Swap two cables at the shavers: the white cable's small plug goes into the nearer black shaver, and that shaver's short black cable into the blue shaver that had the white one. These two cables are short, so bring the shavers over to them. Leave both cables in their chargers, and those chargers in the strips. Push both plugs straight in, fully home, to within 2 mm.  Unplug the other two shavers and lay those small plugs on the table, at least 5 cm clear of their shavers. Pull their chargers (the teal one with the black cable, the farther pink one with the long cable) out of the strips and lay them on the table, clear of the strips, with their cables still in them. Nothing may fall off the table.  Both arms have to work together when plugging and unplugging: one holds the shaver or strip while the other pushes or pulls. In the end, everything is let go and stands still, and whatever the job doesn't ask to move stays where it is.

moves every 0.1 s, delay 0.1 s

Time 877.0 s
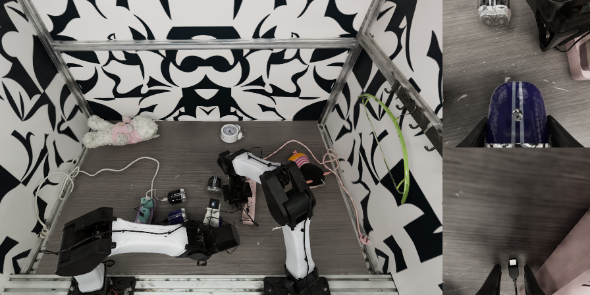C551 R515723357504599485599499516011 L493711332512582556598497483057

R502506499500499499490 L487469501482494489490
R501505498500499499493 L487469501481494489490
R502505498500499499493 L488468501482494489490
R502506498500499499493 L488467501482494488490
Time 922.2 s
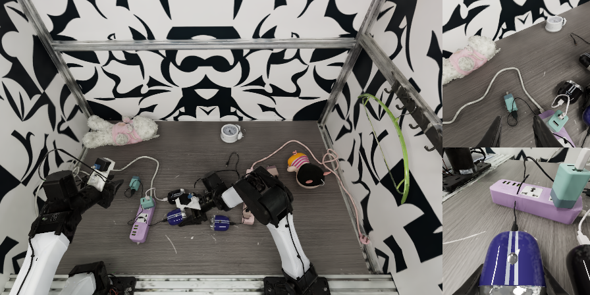C551 R460721344412538471468499595057 L417674357533551579587517453032

L541495477498524506500
L541497478500525506500
L541503478501525507500
L541508478502525507500
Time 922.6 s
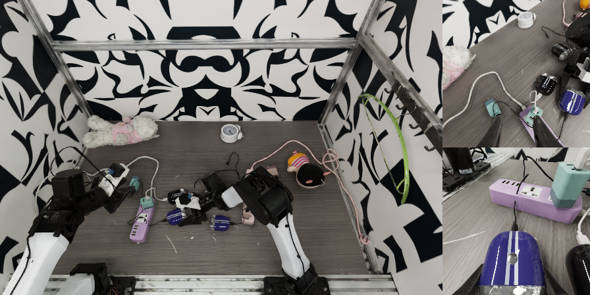C551 R460721344412538471468499595057 L429675351548555568571521433032

L537518480502522506500
L532529482502519505500
L526533485502516504500
L523531490504514503500
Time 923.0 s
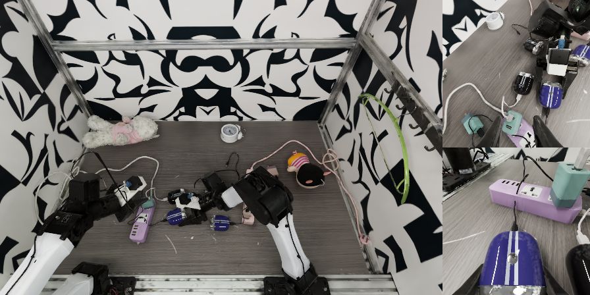C551 R460721344412538471468499595057 L440685344558560555553524419032

L521528495506513502500
L521530496506512502500
L518531497503510502500
L515528499501508502500
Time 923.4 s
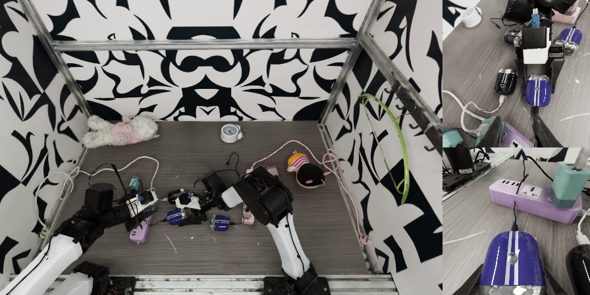C551 R460721344412538471468499595057 L445697341562562548542526413032

L512522501500506501500
L509515502501504501500
L507511502500503501500
L505510502498502501500
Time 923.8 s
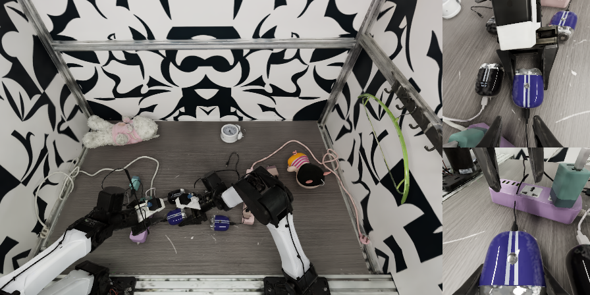C551 R460721344412538471468499595057 L448705341563565543537523410032

L503511501496501501500
L503510500496501501500
L503507501497501501500
L503506501497501501500
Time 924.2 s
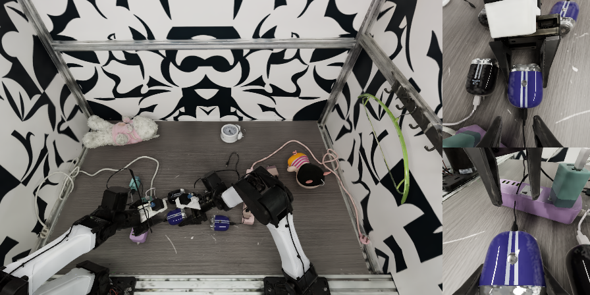C551 R460721344412538471468499595057 L448709340561569538536518409032

L503505501497501501500
L503504502498501501500
L503500503
L503497503
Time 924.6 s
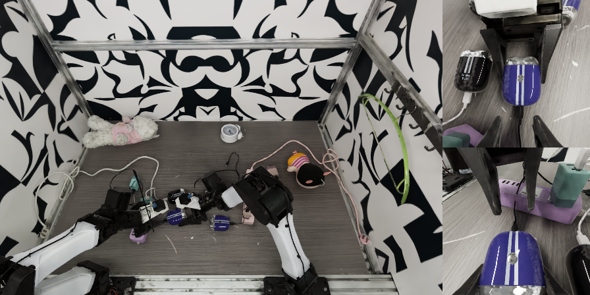C551 R460721344412538471468499595057 L448713340560572534536514408032

L504494504
L504494504
L503494503
L503494503
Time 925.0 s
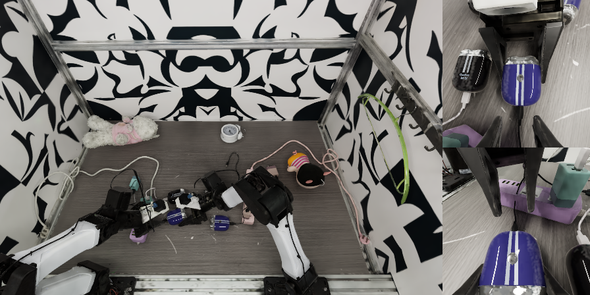C551 R460721344412538471468499595057 L448713340560572535536515408032

L503494503
L502495503
L501496503
L500498501
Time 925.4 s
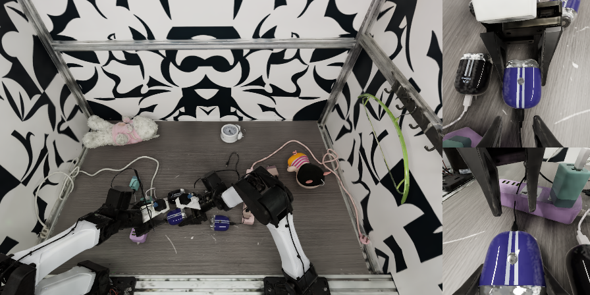C551 R460721344412538471468499595057 L448712340561571535535516408032

hold
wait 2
L500508501495502501500
L501515501492504503500
L501517500491504503500
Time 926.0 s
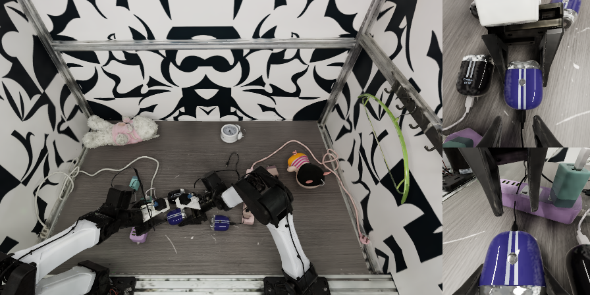C551 R460721344412538471468499595057 L449713342560573533534514407032

L500518496491504502500
L500516493491503501500
L500515494491503501500
L500513494492502501500
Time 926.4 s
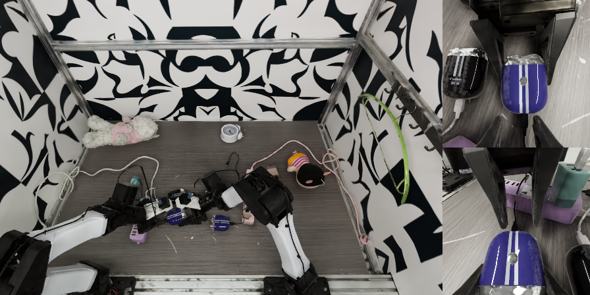C551 R460721344412538471468499595057 L449717342558577527531509405031

L499511493492502500500
L499512492492501500500
L499512492491501500500
L501510493493501500500
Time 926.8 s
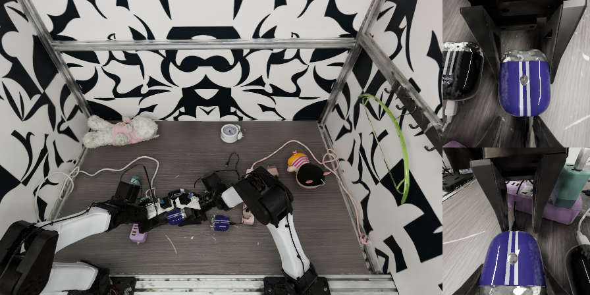C551 R460721344412538471468499595057 L449720342557579523530506405031

L502507494494501500500
L502505493495501499470
L501504494495500499469
R501500498 L500504495496500500488
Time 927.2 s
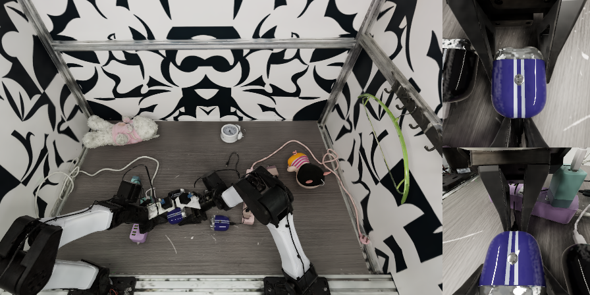C551 R459720345412538472469498595057 L450720342558579521529504405009

R501500496 L499504496497500500493
R501500496 L499504496497499500493
R501500496 L499504496497500500493
R501500497 L499504496497500500493
R501500497 L499504496
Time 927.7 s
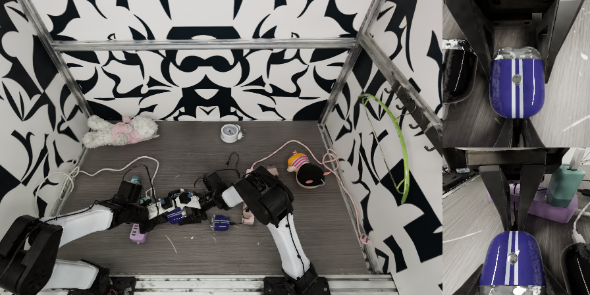C551 R460721345412539472469499595057 L450721342558579520529503404009

R500499497 L499503496
R500499498 L499502497
R500499498 L499502497
R500499498 L499502497
R500499498 L499502497
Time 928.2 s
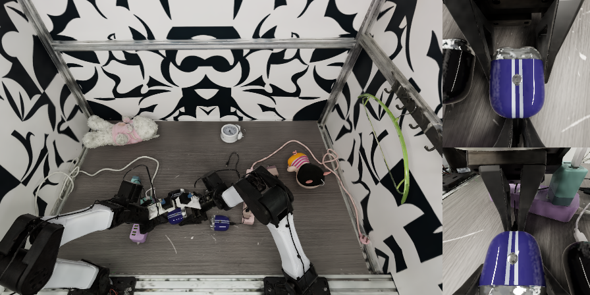C551 R460721345412539472469499595057 L450721341558579519529502404009

L499502498
L498502498
L498502498
L498502498
L498502498
L498502499
L498502499
L498502499
L498502499
R506513499497502495490 L494506496498498503493
R512528498494505489490 L490510493496497505493
R518537497492506485490 L486514489494496507493
R524547496491508481490 L483516487493496509493
R525547497491509480490 L481519485492495510493
R525548497491509480490 L478521483491495511493
R525548496490508480490 L476522482490495512493
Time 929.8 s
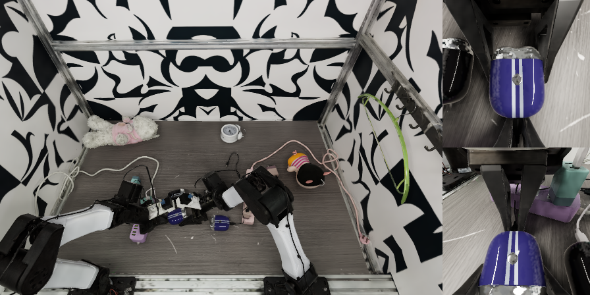C551 R460721344412538472469499595057 L450721341559579519529501404009

R525548496490508480490 L475523480489495513493
R524548496490508480490 L475521481490495513493
R524548496490508480490 L475519481490495513493
R524547496490508481490 L475516480490495514493
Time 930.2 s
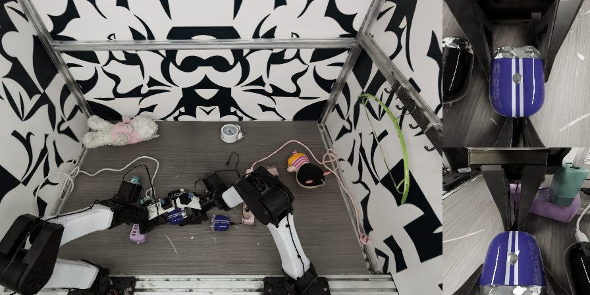C551 R460721344412538472469499595057 L450721341559579519529501404009

R523547495491508481490 L475512481490495514493
R521543495491507482490 L478500482497496512493
R517538496492506484490 L482488484504497509493
R511528497495505488490 L491486478506505509493
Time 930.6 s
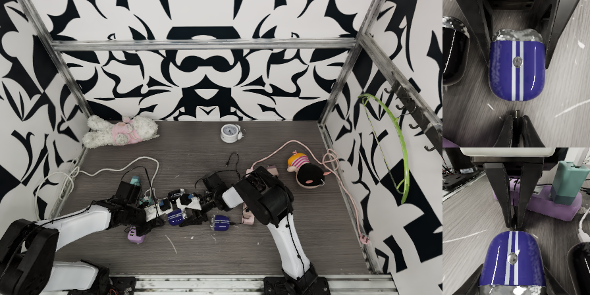C551 R460721344412538470468499595057 L444721336550585517533499406009

R505519498497503492490 L500484478507512508493
R501511499498502495490 L503493473504517511493
R499503502500501498490 L503498471502519513493
R498501503500501499490 L502498472503520513493
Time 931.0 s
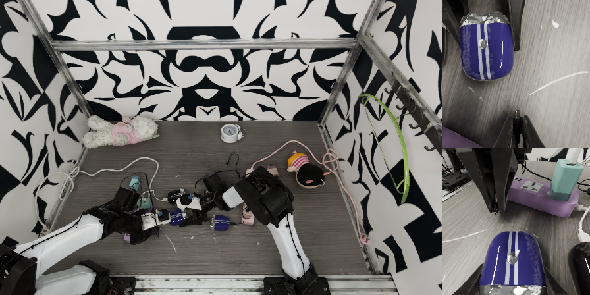C551 R460721343412538470468499595057 L444719327542590513521504402009

R497498503501501500490 L502496473504520513493
R497498503 L503497479503518512493
R497498504 L503499483501515512493
R497499504 L503503494498510510493
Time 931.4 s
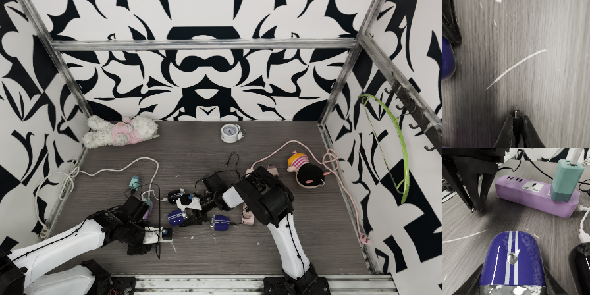C551 R460721343412537470467499594057 L443721317529596504501504400009

R497498504 L504505501496505508493
R497499504 L506502507498503503493
R497499504 L507499507
R497499504 L507499506503502498493
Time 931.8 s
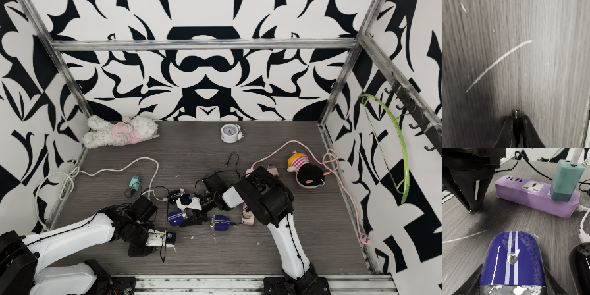C551 R460721343412537470467499594057 L442723316521598496498497400009

R497499504 L507499506504502498493
R498499504 L507499506504502498493
R498499504 L507499506504502498493
R498499504 L507499506504502498493
